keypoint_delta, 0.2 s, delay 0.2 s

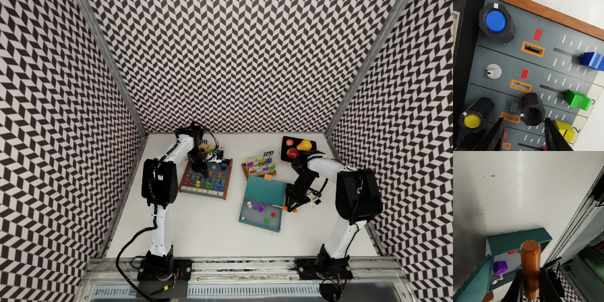R 267 796 342, -36 81 -47, 12 -46 -88, 15. L -110 791 537, 23 97 2, 13 -2 -99, 42. Camera 879, 0 77 64, 100 0 0

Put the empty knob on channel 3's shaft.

R500500500501493486498507513 L498486492493503497498501507
